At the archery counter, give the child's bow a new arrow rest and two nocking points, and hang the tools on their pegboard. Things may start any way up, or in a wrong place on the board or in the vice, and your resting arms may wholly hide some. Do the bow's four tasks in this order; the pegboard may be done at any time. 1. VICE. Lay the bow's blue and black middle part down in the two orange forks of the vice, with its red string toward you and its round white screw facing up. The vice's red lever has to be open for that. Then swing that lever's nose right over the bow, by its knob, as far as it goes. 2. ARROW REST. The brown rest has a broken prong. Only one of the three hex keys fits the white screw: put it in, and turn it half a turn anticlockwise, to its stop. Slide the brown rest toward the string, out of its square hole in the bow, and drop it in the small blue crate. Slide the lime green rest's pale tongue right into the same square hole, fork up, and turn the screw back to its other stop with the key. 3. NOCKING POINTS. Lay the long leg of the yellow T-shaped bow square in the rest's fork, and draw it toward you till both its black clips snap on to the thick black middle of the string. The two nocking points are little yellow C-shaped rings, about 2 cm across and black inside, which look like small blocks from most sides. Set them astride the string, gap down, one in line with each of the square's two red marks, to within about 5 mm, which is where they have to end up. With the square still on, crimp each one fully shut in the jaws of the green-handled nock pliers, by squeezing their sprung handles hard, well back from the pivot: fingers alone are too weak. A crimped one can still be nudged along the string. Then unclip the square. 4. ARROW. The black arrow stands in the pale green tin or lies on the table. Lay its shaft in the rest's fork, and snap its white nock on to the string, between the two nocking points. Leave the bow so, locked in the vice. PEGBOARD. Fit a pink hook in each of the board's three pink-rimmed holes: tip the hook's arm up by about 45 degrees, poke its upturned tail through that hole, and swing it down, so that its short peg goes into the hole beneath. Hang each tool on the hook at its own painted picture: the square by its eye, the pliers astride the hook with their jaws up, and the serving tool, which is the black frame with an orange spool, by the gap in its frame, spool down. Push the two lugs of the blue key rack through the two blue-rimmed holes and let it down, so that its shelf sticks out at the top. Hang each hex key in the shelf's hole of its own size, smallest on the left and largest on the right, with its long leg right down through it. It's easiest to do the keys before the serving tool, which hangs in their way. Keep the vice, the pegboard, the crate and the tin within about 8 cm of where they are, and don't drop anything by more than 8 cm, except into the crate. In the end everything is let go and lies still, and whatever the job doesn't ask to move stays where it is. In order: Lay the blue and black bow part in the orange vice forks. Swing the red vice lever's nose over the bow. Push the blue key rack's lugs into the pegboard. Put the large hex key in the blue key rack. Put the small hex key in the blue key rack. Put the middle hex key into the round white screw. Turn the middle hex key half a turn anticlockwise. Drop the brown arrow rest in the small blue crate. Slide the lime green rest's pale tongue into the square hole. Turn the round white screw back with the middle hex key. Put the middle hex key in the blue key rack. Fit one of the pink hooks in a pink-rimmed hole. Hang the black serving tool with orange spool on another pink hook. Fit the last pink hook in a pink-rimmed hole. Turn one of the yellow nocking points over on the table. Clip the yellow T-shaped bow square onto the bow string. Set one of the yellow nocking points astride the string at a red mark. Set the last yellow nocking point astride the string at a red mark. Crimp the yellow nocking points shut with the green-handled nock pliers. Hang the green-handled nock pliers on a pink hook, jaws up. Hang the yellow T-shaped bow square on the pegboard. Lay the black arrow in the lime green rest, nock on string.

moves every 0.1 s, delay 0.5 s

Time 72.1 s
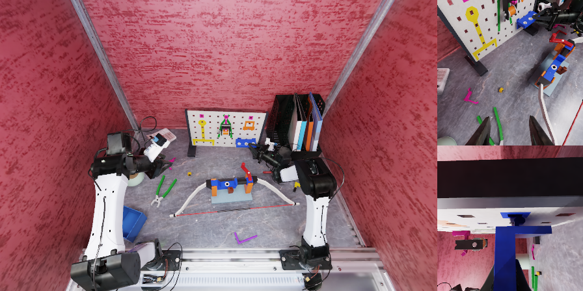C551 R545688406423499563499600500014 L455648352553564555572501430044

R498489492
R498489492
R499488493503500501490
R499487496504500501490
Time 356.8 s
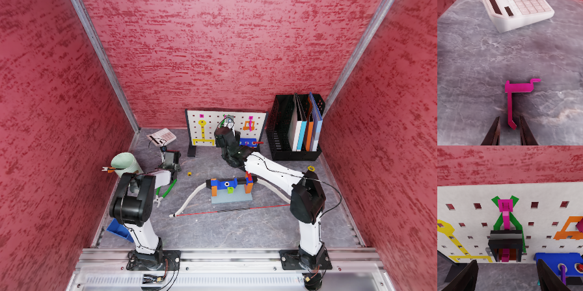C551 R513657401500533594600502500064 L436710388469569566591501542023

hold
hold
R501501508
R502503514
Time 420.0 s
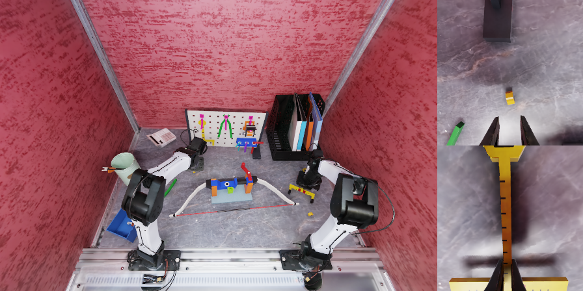C551 R612716358506599509589499454007 L472703381492591541600508502026

R496497508506503499493 L500499497491529499505
R498499508506502499493 L501499498492529498500
R498500507505501499493 L501499498493529497500
R498500506504501500493 L501499497493530497500
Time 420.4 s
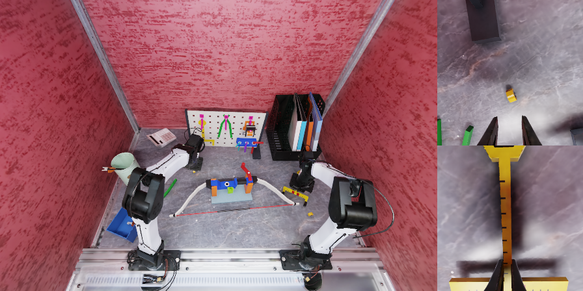C551 R604717355507599508588498453007 L471702381497593536598510483029

R497500506504501500493 L502499497494530496505
R497500505503501500493 L502500498495530495505
R497500504 L502501497496530494505
R497500504 L502501497496530493500
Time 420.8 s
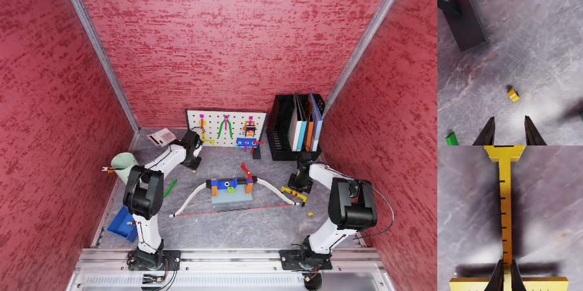C551 R603718356508599510587498451007 L470702382504595530590509458034

R497501504 L503501498498530492500
R497502503 L503501499498530492500
R497502503 L503503498500530491500
R496501503 L504504499500529490500
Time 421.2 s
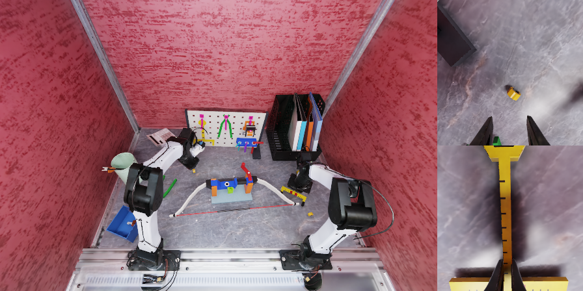C551 R603719356508599511587498451007 L469702383512596523576506435039

R496501502 L504505497500525490500
R496501502 L505505498500520491500
R497501502 L505504497501516491500
R497500502 L505504498501513492500
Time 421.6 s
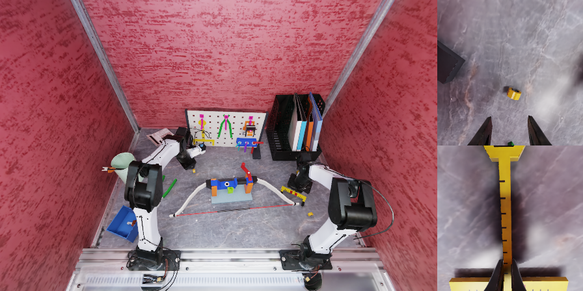C551 R604719357508599512587499451007 L469704383520596518556503417041

R497500502 L504505498501512492500
R498500502 L504507498499509492500
R498500501 L504506496498506493500
R499500501 L504504496498504494500
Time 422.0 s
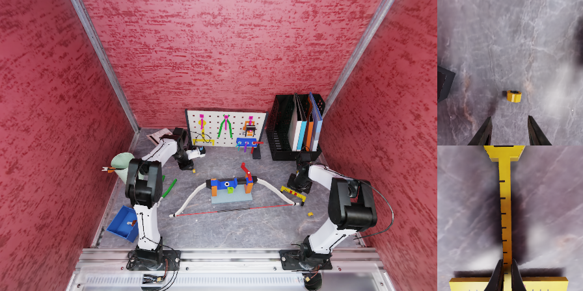C551 R603719357509599512587499450007 L468707383528595513536502407041

L504501496498502494500
L504500496498502494500
L503500495497501494500
L503501495497501495500
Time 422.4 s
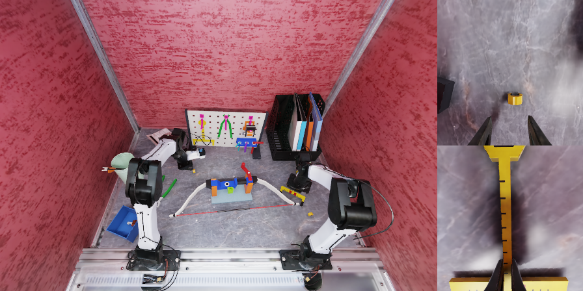C551 R603719357509599512586499450007 L468708384531594512527504404041

L502502496497500497500
L502502496
L501501497
L500500498
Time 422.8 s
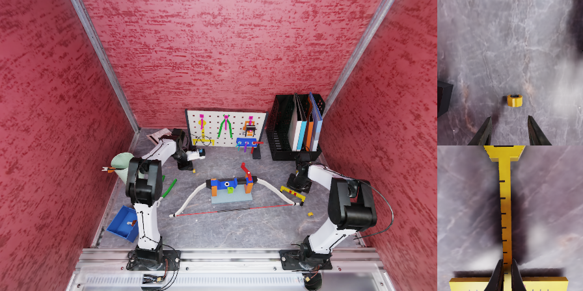C551 R603719357509599512586499450007 L469708384533593512525504403041

hold
hold
R501500500500500500514
R501500500500500500512
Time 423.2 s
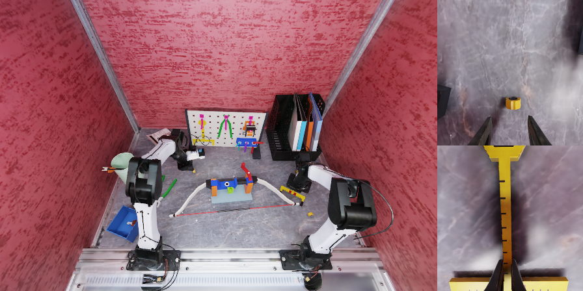C551 R603719357508599513587499450007 L469709384537592511524502403041

R501500500500500500510
hold
hold
hold
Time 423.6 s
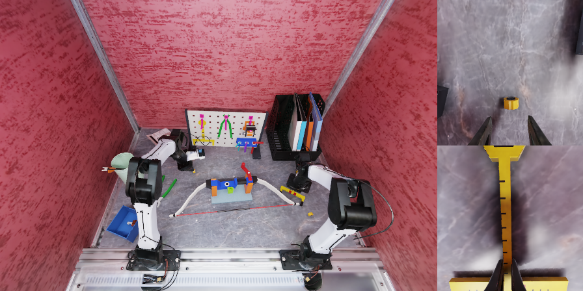C551 R603719357508599513587499450008 L469709383537592510524500403041

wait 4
R500493500
R499486499
R497474496500500500513
R497461494500500500513
R498462498501500500507
R498470500
R499483500
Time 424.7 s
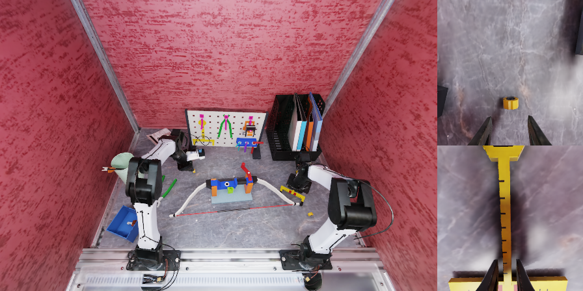C551 R603719357508599513587499450018 L469709383537592510524500403041

R499489498
R499488501
R499488503
R500488504503500499500
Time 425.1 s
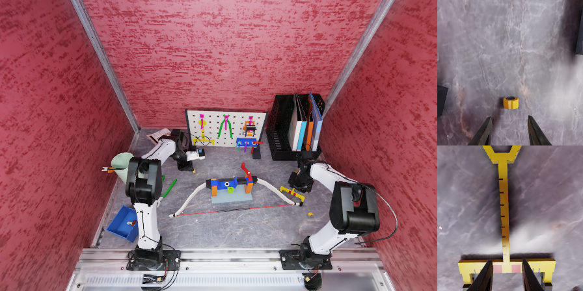C551 R602713356507599512587499450031 L469709383537592510524500403041

R500490504503500499500
R501494502
hold
hold
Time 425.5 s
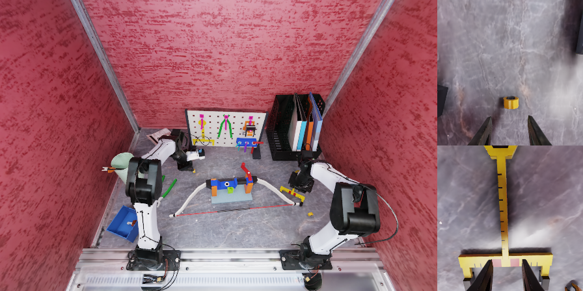C551 R602712354507599509587498450031 L469709383537593510524501403041

hold
R501509501
R501515501
R501519501501501499500
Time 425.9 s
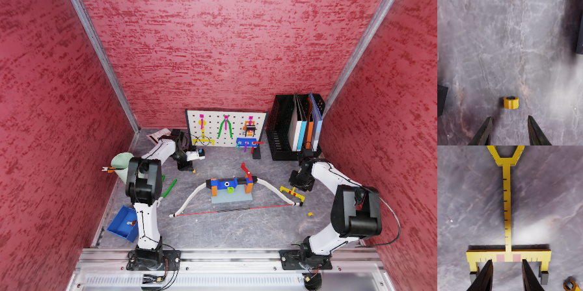C551 R601709355507599512587500451031 L469709383537593510524501403041

R501523499
R502524498
R502523499
R502521498
R502521497
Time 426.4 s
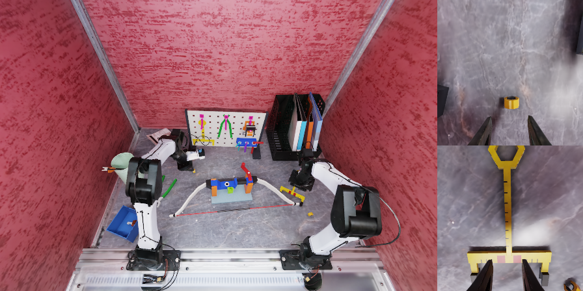C551 R602710356508599513587500450031 L469709383537592510524501403041

R502520497
R503520497
R503520496
R502517495
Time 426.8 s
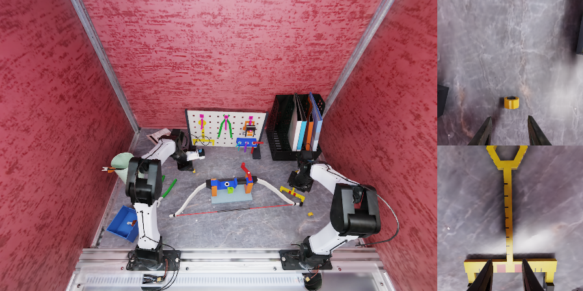C551 R602713357508599515587500450031 L469709383537592510524501403041

R502516494
R502514494
R502514493497500500500
R502514493497500500500
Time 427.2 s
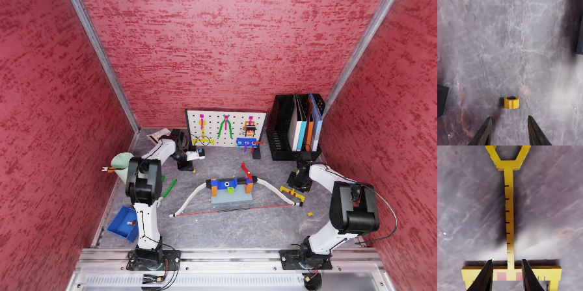C551 R602715358508599515587501450031 L469709383537592510524501403041

R502514493497500500496
R501512494497500500500
R501506497
R501502500
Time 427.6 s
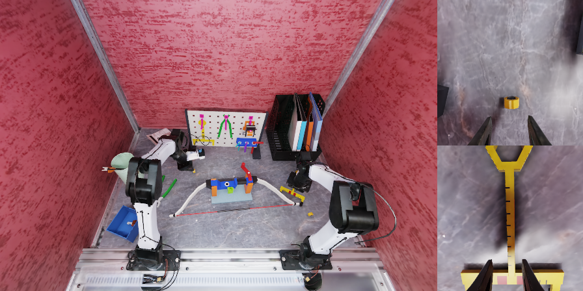C551 R602716358508598516587501450031 L469709383537592510524501403041

hold
hold
R500500499499499500472
R500500499500499500472
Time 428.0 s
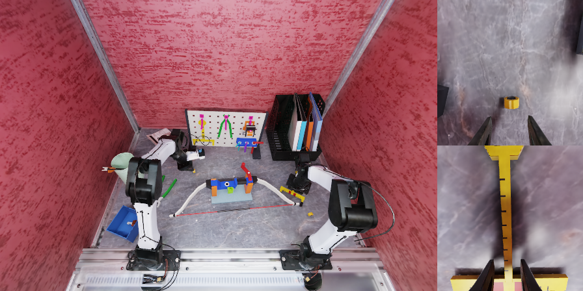C551 R602719356508599513587500450028 L469709383537592510524501403041

R500500499500499500490
R500500499500500500493
R500500499500500500493
R500500499500500500493
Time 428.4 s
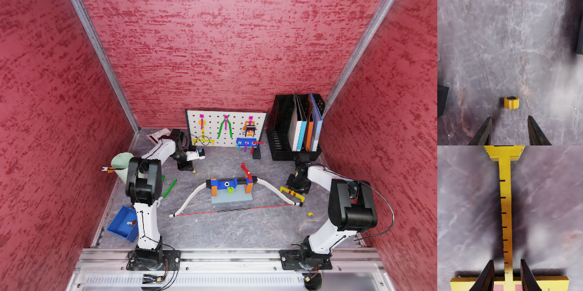C551 R602719356508599513587500450019 L469709383537592510524501403041

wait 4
R500490499
R500480499
R501468505501500498493
R502455514505501496493
R503446524509501494493
R503443526511502493493
R501445521509503493493
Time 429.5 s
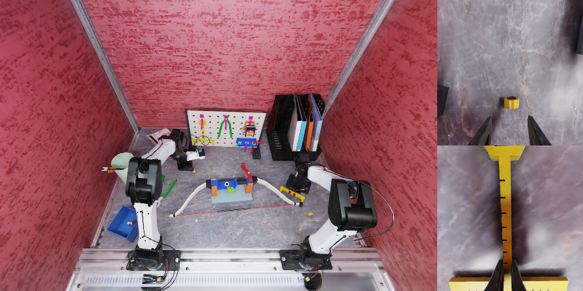C551 R602719356508599513587499450007 L469709383537592510524501403041

R498448517508503493493
R495449513507503493493
R494448510508503494493
R490447507508503495493
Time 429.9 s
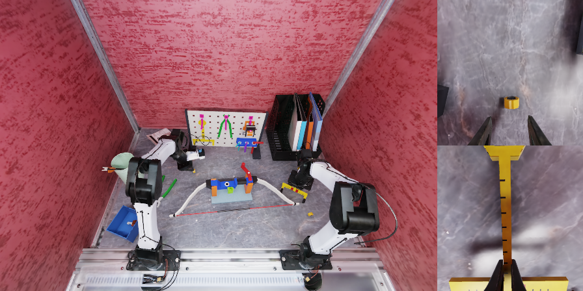C551 R603710359511598515587498450007 L469709383537592510524501403041

R488447505507502495493
R482449502506501496493
R478453500505500497493
R473458496503498498493
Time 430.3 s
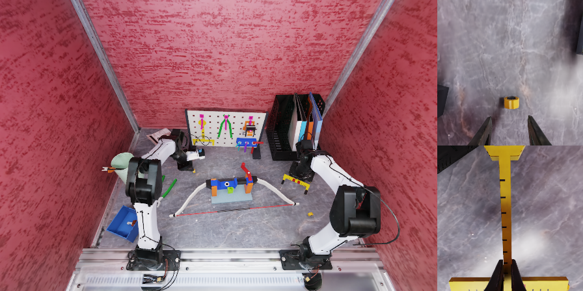C551 R602698364518596520587495450007 L469709383537592510524501403041

R470461493502497499493
R465466492501495499493
R461472490500494500493
R469479492500496500493
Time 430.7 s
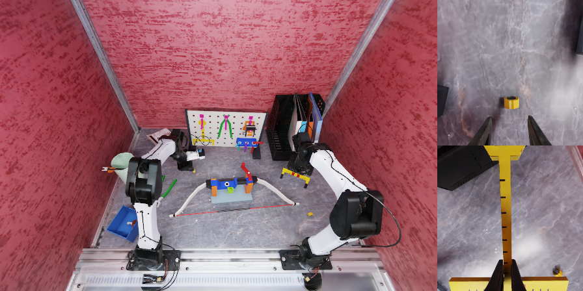C551 R597687366521595525587493452007 L469709383537592510524501403041

R468484493500496501493
R465488494499495501493
R460489494499493502493
R455490494499492503493
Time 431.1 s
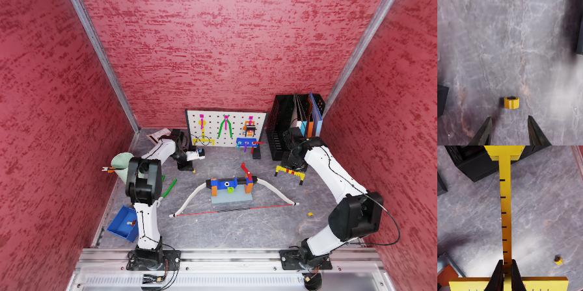C551 R587678364520594526591492459007 L469709383537592510524501403041

R455491493500493504493
R453492493500493505493
R465493495500496504493
R465493495500496505493
